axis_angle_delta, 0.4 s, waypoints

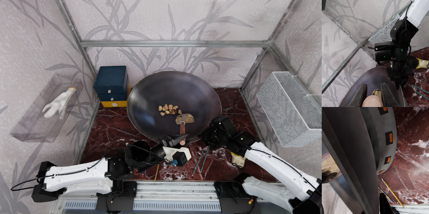R 226 -127 163, 43 46 -78, -70 -37 -61, 6. L 114 -13 379, 48 -88 0, -65 -35 -67, 19. Camera -117 70 881, 60 1 -80, 1 -100 -1

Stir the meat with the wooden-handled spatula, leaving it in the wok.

right position: 0.0 0.0 0.0; rotation: -0.86 -0.50 0.11 0.1; gripper: 0.0
left position: -0.4 -0.8 -4.9; rotation: 0.44 0.60 0.67 4.3; gripper: 0.0
